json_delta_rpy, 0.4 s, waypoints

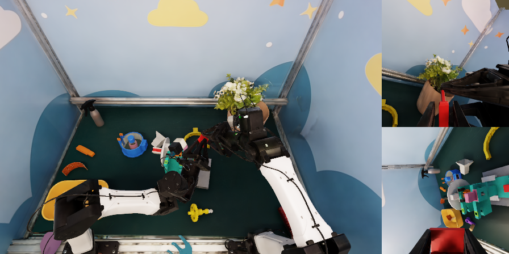R 306 -125 321, 48 71 -52, -26 -45 -85, 43. L 287 -101 319, 91 -34 24, -41 -74 53, 24. Camera -117 -63 898, 63 0 -77, 0 -100 0

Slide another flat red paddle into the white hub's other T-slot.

{"right": {"position": {"x": 0.0, "y": 0.0, "z": 0.2}, "rotation": {"roll": 0.1, "pitch": 0.0, "yaw": -0.1}, "grip": 0.00}, "left": {"position": {"x": 4.0, "y": -4.4, "z": -2.1}, "rotation": {"roll": 0.5, "pitch": 0.4, "yaw": -0.6}, "grip": 0.25}}
